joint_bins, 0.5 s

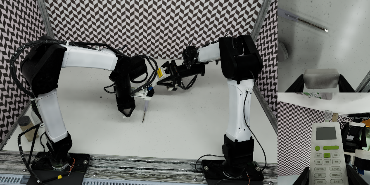R joints 14 115 78 -39 -80 91, 334 -41 162, -22 96 -17, -94 -26 -22, 54. L joints -47 93 66 -58 1 28, 205 82 91, 4 -8 -100, -97 -24 -2, 53. Camera -393 4 707, 75 4 -66, 5 -100 0

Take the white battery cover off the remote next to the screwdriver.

128 128 128 128 128 128 35 123 139 113 130 122 120 129
